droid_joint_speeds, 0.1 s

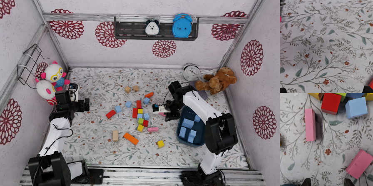R joints 21 104 81 -64 -19 -72, 302 -129 107, -5 31 -95, 100 8 -3, 40. L joints 13 71 47 -19 10 8, 356 355 172, 76 -1 -65, -1 -100 0, 89. Camera -146 18 981, 57 1 -82, 2 -100 1

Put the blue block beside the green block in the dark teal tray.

[0.13, 0.30, 0.31, -0.01, -0.04, -0.05, 0.56, 0.00, 0.00, 0.00, 0.00, 0.00, 0.00, 0.01]
